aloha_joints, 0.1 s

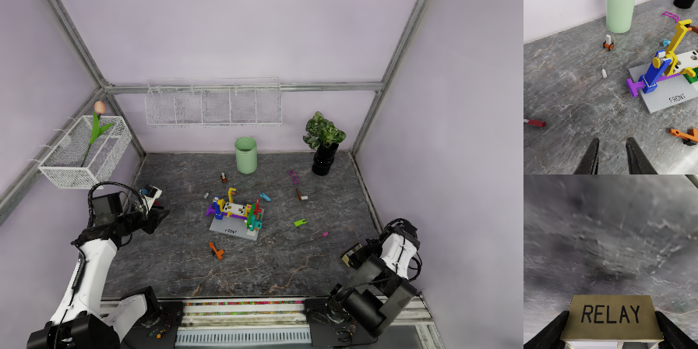R joints -49 72 42 -59 -14 101, 154 -416 58, 20 14 -97, -51 86 2, 80. L joints 17 57 44 -36 36 35, 287 284 186, 67 -43 -61, -54 -84 -1, 23. Camera -117 -55 878, 63 -1 -77, -2 -100 0
[0.288, 0.998, 0.772, -0.622, 0.629, 0.610, 0.26, -0.850, 1.252, 0.725, -1.027, -0.252, 1.757, 0.88]

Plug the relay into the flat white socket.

[0.288, 0.998, 0.772, -0.622, 0.629, 0.610, 0.26, -0.850, 1.235, 0.744, -1.062, -0.258, 1.758, 0.42]
